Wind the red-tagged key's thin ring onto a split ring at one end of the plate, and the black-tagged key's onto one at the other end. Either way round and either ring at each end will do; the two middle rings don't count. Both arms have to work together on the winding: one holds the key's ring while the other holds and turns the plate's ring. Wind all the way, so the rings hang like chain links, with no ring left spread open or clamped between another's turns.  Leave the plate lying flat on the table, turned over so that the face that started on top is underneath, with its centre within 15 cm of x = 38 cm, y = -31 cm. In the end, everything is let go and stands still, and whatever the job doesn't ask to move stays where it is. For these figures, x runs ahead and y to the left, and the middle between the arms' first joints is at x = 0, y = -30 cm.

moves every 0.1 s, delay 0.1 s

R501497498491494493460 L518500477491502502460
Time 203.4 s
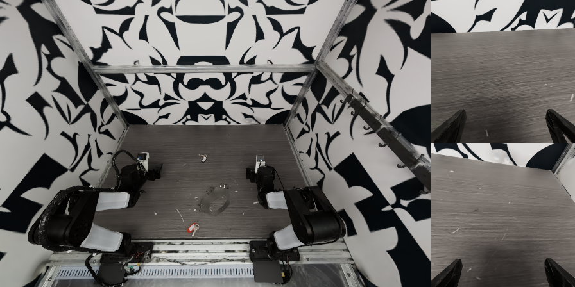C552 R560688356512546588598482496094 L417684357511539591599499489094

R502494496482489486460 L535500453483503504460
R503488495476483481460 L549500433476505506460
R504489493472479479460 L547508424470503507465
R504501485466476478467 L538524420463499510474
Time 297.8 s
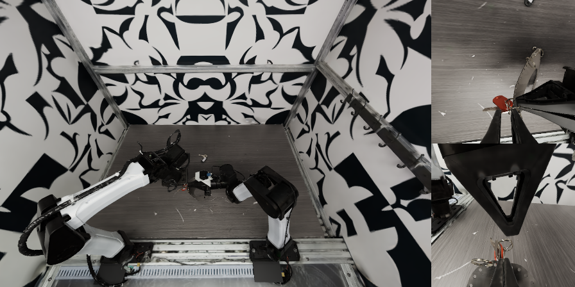C552 R469673321401510495494491599002 L464666323514596525598484506013

L502503494496503500500
L501502496498502501500
L501502498
hold
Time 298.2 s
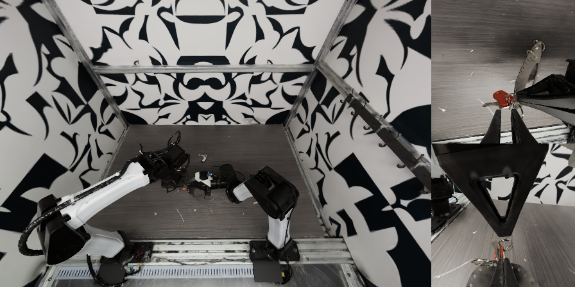C552 R469673321401511495494490599002 L464666321515597521599484504013

hold
hold
hold
hold
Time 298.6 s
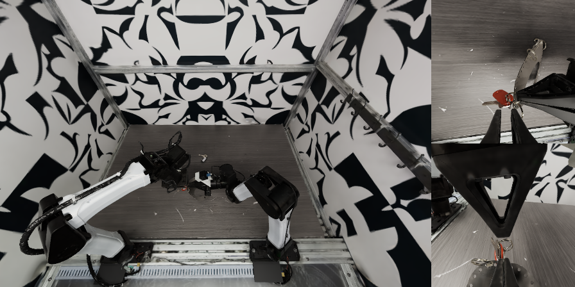C552 R469673321401511495494490599002 L465667321515597521599484504013

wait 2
L501500503494497501500
L501500504488493501500
L501501503483490502500
L497504499480488503500
L495505495481489503500
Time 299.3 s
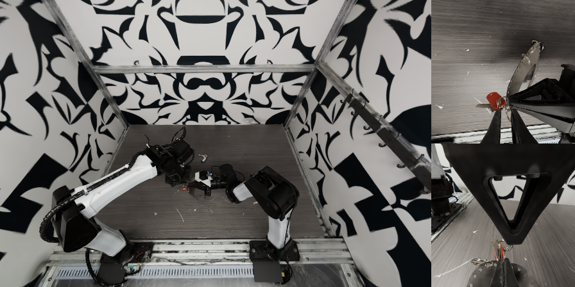C552 R469673321401511495494490599002 L467666324513598514599486509013

L494506493484491502500
L494507491488493501500
L494506491492495501500
L496506494495496501500
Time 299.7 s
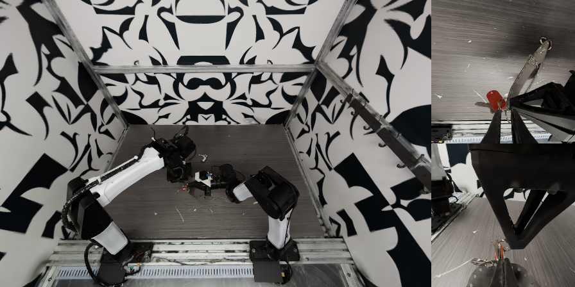C552 R469673321401511495494490599002 L467668324511599502598489516013

L496508495496497501500
L496508496496497501500
L496507496496497501500
L496507496496497501500
L496507496497497501500
L496507496497497501500
L496507496497497501500
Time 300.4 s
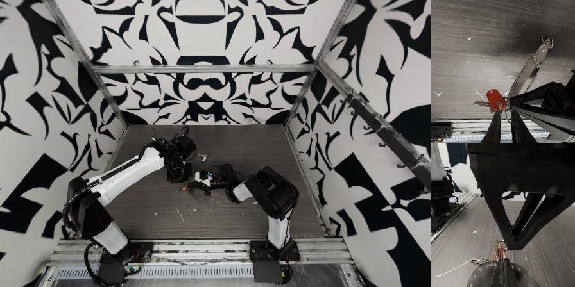C552 R469673321401511495494490599002 L467668323511599501598489518013

L496506497497498501500
L497504498
L498502499
L498501499
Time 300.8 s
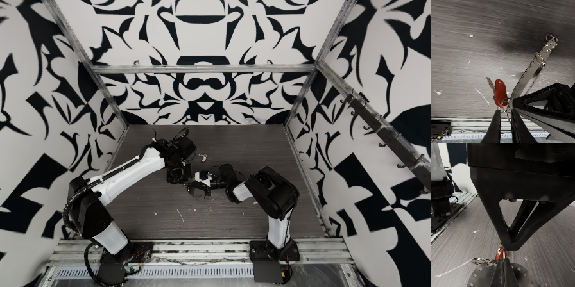C552 R469673321401511495493490599002 L466669323510599499598490519013

hold
hold
L497497500
L496493499
L494489499
